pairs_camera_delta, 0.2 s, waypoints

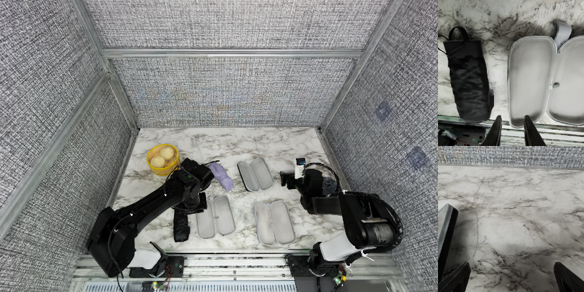R 349 129 953, -10 -38 92, 99 -8 8, 92. L -96 263 800, 3 62 79, 99 -14 8, 23. Camera 887, 0 -64 -77

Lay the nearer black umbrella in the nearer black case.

R: position x=+0 y=+0 z=+0 | L: position x=-34 y=+12 z=-5 rotation rx=-1.5 ry=+0.2 rz=+2.5 grip=+34
